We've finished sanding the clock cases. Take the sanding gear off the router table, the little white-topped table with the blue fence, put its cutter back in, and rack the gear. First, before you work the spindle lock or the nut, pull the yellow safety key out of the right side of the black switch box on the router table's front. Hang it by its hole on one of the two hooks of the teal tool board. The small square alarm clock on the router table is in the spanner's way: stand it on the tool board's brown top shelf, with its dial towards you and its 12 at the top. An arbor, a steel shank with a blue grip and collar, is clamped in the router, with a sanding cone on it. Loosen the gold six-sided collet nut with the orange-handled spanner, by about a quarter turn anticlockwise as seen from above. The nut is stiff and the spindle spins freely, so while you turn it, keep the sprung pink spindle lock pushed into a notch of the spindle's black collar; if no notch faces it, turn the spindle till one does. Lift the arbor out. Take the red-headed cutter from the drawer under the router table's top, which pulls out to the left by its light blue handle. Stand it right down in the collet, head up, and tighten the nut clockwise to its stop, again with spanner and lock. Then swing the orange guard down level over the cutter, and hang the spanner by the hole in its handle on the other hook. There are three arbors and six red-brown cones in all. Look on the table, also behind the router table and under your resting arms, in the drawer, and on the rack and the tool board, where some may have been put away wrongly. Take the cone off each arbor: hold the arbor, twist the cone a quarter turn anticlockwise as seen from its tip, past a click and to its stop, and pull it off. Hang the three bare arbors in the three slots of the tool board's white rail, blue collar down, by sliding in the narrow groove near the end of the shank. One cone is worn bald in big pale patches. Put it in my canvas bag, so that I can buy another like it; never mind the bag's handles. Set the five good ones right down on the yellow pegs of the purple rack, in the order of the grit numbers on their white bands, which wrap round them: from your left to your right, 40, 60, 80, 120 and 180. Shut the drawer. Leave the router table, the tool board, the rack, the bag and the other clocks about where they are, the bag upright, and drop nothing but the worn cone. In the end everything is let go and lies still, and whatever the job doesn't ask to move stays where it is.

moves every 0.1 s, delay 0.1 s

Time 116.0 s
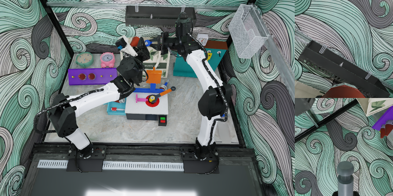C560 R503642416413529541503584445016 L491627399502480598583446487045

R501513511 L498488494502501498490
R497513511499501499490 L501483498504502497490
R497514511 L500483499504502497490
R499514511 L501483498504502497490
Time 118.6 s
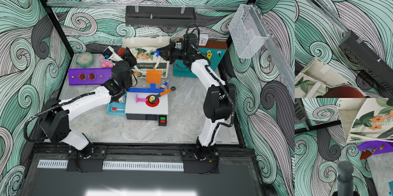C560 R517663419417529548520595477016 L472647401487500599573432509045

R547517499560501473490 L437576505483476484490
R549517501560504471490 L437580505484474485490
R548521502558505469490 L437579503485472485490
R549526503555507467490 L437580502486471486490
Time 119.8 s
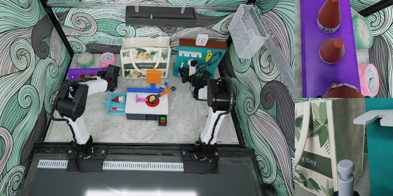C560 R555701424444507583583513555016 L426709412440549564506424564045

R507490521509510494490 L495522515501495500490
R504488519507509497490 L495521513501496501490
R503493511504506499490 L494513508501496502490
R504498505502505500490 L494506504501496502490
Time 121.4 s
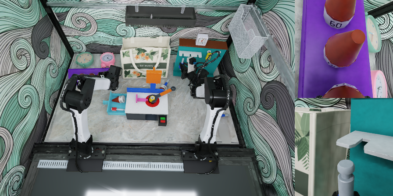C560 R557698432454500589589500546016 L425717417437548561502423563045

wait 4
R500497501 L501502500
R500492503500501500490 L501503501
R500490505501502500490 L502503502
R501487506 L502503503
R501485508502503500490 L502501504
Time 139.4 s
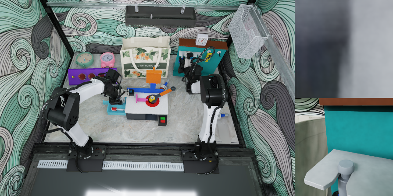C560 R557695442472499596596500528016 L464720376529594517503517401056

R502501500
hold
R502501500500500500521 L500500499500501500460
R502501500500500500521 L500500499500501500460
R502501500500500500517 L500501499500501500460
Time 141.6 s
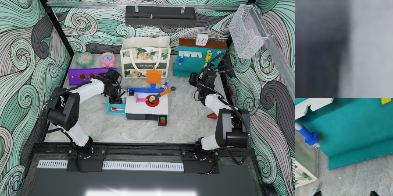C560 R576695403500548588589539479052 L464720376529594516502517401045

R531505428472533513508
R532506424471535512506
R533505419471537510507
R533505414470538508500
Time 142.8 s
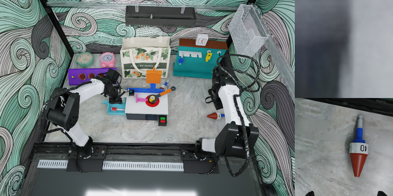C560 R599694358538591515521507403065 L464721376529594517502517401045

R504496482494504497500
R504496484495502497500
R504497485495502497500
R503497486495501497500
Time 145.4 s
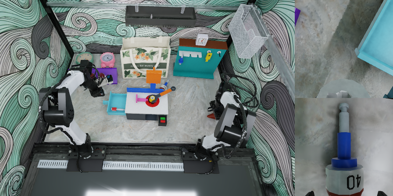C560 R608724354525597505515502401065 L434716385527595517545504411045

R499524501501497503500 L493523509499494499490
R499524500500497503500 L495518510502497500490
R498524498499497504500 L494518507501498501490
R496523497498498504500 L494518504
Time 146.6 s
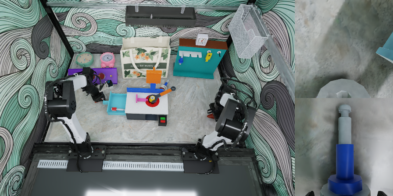C560 R610731354525597505515501401065 L431730386527595515549500413045

R500505500 L498498503
R499503501 L498498503
L498498503
hold
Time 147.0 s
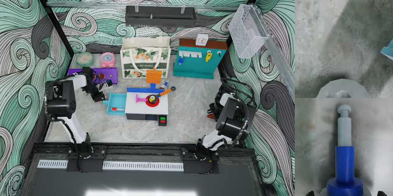C560 R610732354525597505515501401065 L431730387527595516549500413045

hold
hold
hold
hold
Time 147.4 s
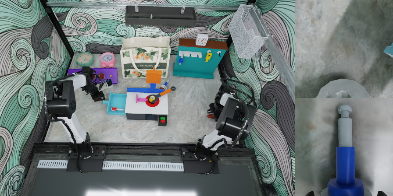C560 R610732354525597505514501401065 L431730387527595516549501413045

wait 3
L500503500
L500506501
L500509501500500501490
L500510501
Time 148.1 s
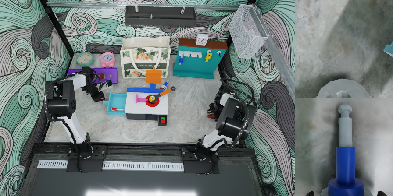C560 R610732355524597505514501401065 L431731387526595515549500413045

L500507501
L500500500500500500490
hold
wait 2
R500500499500500500460 L500500501501500500531
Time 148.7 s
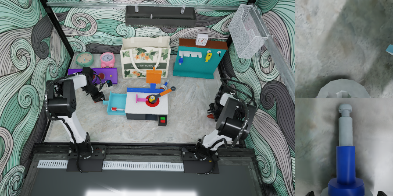C560 R610732355524597505514501401065 L430731387526595514549499413045

R500500499500500500460 L500500501501500500531
R500500499500500500460 L500500501501500500527
R500500499500500500460
R500500499500500500460
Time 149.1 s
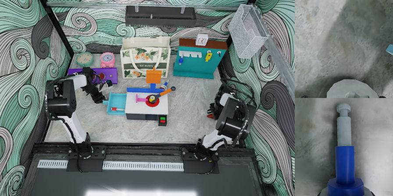C560 R610732354524597505514501401044 L430731387526595514549499413074

R500500499500500500460
hold
hold
hold
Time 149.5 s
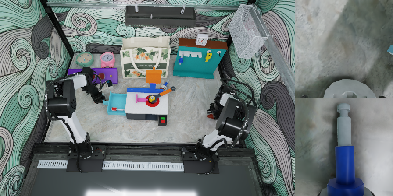C560 R610732354524597505514501401044 L430731387526595515549500413074

hold
L505489503507503490500
L510476507515506481500
L512472507520506472500
L514469509525507467500
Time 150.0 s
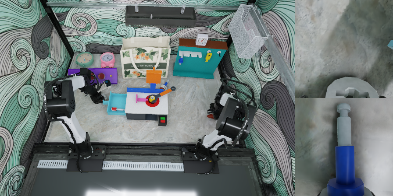C560 R610732354524597505514501401044 L430730387534592519550500413074

L514478507524507464500
L514487505523508462500
L513488506524507463500
L512490506524507463500
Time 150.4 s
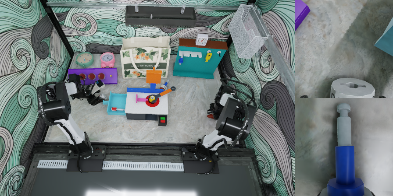C560 R610732354524597505514501401044 L429728387559572536551501414074

L511492505524506464500
L509492504524505465500
L508496502519504471500
L507498499513504477500
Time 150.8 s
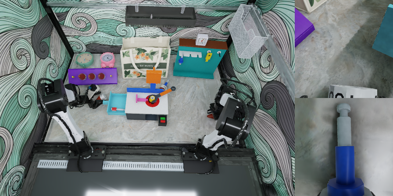C560 R610732354524597505514501401044 L430731387577543546552499414074

L506493501510504485500
L505490501508503490500
L505489500506503493500
L505492498503502494500
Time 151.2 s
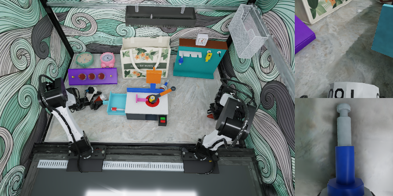C560 R610732354524597505514502401044 L431732388582530549551501414074

L504494497502502495500
L504496496501502495500
L504497496500502496500
L503499497500501497500
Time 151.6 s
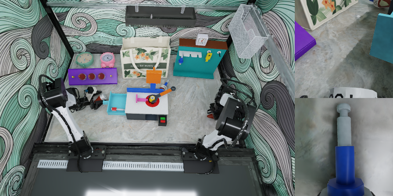C560 R610732354524597505514502401044 L431731388583526549550502414074

L502500498
hold
hold
hold
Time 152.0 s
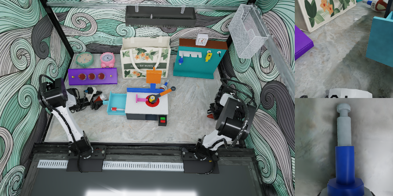C560 R610732354524597505514502401044 L432730387584524548550500413074

hold
R490495499500490501490 L500500500500500501460
R480490499500481503490 L500501500499500501460
R473488500500471503490 L500501500499500501460
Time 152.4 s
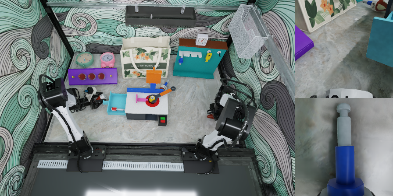C560 R609732353523597505517501401044 L432730387584524548550500413050

R472488506501465501490 L500501500500500501460
R476490513504463499490 L499500501500500501460
R480492517505463497490 L499500501500500501460
R482496518505465497490
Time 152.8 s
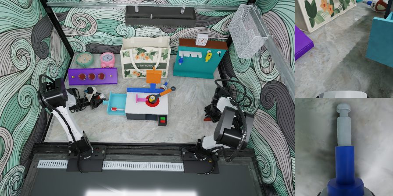C560 R600730351519598510546500411044 L432730387584524548550500413044

R483499518505466497490
R488502516505474497490
R492504515505481497490
R497500516505488498490
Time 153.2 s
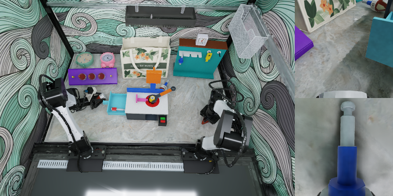C560 R595732350516598513569498427044 L432730387584524548549500413044

R498500515505492499490
R498499515505495500490
R498500515505496500490
R498500515505497500490
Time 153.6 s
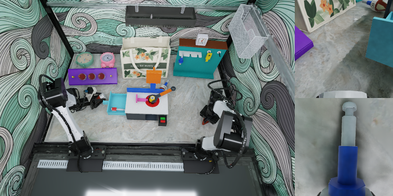C560 R595732350517598513572497431044 L432730387584524548549500413044

R498499515506497500490
R498500515506497500490
R498499515506497500490
R502500505502500499490 L498484503
R505500495498504498490 L497468506
R505500495498504499490 L499463507494498503490
R503500497499503499490 L502465506488496504490
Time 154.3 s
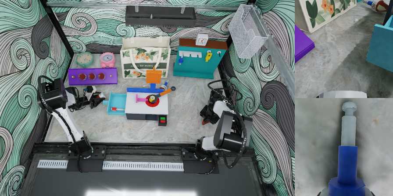C560 R595732350517598513572497431044 L431726388583526548550499414044

R503499498 L505475508473490507490
R503499498 L509483511459485509490
R503499498499501498521 L510482517456480514490
R503499498499501498521 L509481520457476518490
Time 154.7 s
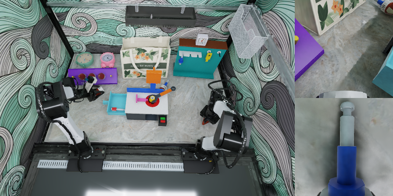C560 R595732350517598513571497430044 L432716393576545547557488419044

R503499498499501498519 L510483515461473522490
R502498503 L510486511465471525490
R502498507 L509495510470469528490
R501498507 L505501511473468530490
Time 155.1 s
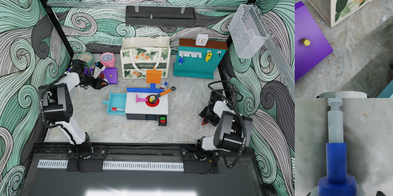C560 R596733348518598510570494429063 L438709401553575540576479438044

R500491509498498506500 L499505519478465528490
R499484511494497512500 L492510525482463527490
R503476515490498518500 L488515524487466522490
R503473513487498521500 L488516522491470517490
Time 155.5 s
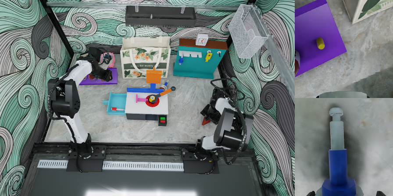C560 R598730351514599507570495428063 L442707408520592533593493463044

R504479510484498523500 L492520521496480509490
R504484508483498524500 L497525524500488503490
R502492507486498520500 L500527520500493500490
R500496506490498516500 L502526520501495499490
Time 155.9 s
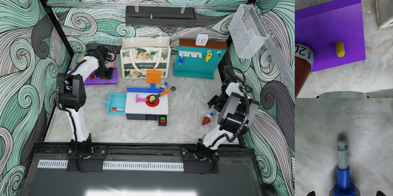C560 R604723358498600495568497427063 L440713413505596528598501480044

R494497501494498511500 L502516518502496498490
R492498498496498508500 L502506516504497498490
R491498497498498506500 L502499515505498498490
R493499499499498505500 L503498514505498498490
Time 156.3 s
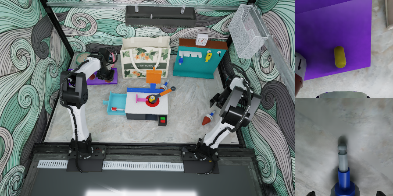C560 R605722359491599489568498427063 L441719414504597525598500482044

R494499500499498505500 L503498513505498498490
R494499501499498505500 L503498512505498499490
R495500501500498504500 L503499511504498499490
R497501501 L502500507
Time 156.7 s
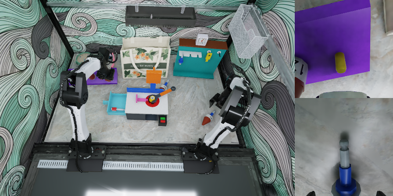C560 R604722359489599488569499427063 L441718416505596528598500483044

L500501504
L499502501
L499502499
hold
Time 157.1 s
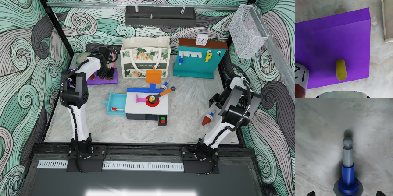C560 R603722359487598488570501428063 L441718418505595530599500484044

hold
hold
R501514497500499498485 L500502500
R502529494500498497484 L500503501
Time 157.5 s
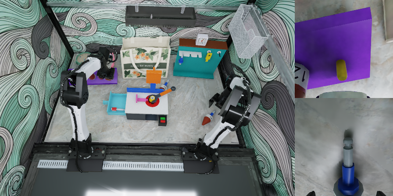C560 R603722359487598488570501428060 L441718418505595530599500484044

R500536493500498497487 L500504502
R499535494500498498495 L500505503
R500526499501499497500 L501504503
R500522499501499497500 L501503503
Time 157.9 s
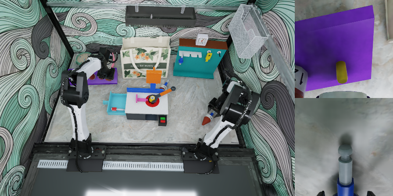C560 R602731356486598486571500429044 L441720418505596529599500484044

R501512500501500498500 L501501503
R502504502501500499500 L500500502
R502500503
R502500502
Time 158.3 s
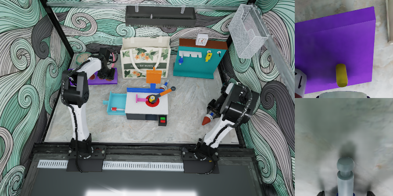C560 R602734356486598486571500429044 L441720418505595530599500484044

R503500502
R503500502
R503500502
R502500502
R502500502
R502500502
R502500502
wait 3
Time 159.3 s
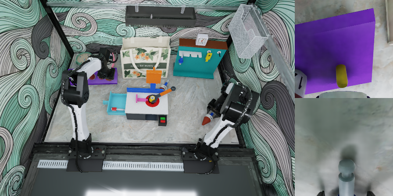C560 R602734357487598487571501429044 L441720419505595530599500484044

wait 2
L500500501
L500501502
L500502503
L500504503
L500504503501500500490
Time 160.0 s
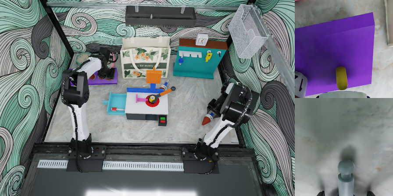C560 R602734357487598487571500429044 L441720419505595530599500484044

L500504503
L499502503
L499502503
L500501504501500501490
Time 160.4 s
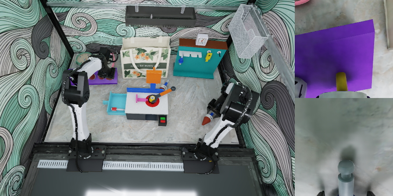C560 R602734357487598487571500429044 L441721421505595531599500484044

L500499506
L499499506502500501490
L499498507503500500490
L499497508504500500490
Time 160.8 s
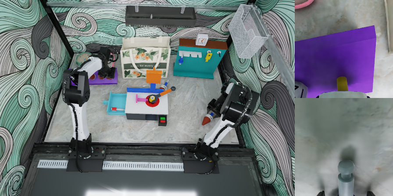C560 R602734357487598487571500429044 L441721422504595532599501484044

L500496510504500500490
L500495512505500500490
L500493514506500500490
L499492514506499500490
L499491514506499500490
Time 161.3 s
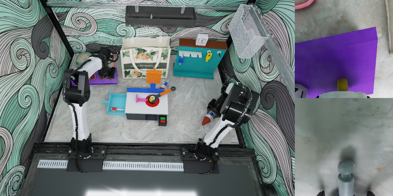C560 R602734357487598487571500429044 L441721422504595532599501484044

L497494507500497503490
L496497501493495506490
L496497501494495505490
L493498498492493508490
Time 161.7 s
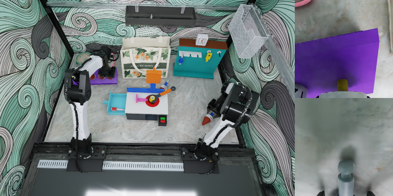C560 R602734357487598487571500429044 L441722422503596527599501485044

L493498495489493509490
L493500496486493511490
L493500496485493511490
L494501497489494509490
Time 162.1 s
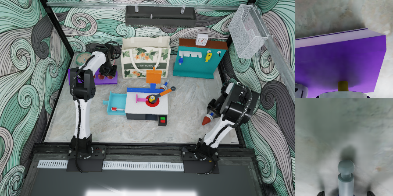C560 R602734357487598487571500429044 L441722423496599515599506489044

L494500498493495508490
L494500498496497506490
L494501498498498505490
L494503498498498504490
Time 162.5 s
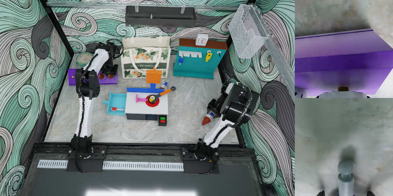C560 R602734357487598487571500429044 L442723424491599507599509491044

L494504498498498503490
L496504500499499502490
L499504502500500501490
L502503503501501500490
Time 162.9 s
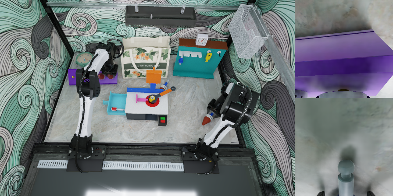C560 R602734357487598487571500429044 L441723424491599507599510491044

L502503502
L501503502
L501503502
L501503502
L500500500
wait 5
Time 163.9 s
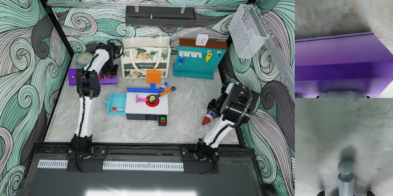C560 R602734357487598487571500429044 L442724425491599507599509491044

L500498498
L500498498
L500498499
L500498499
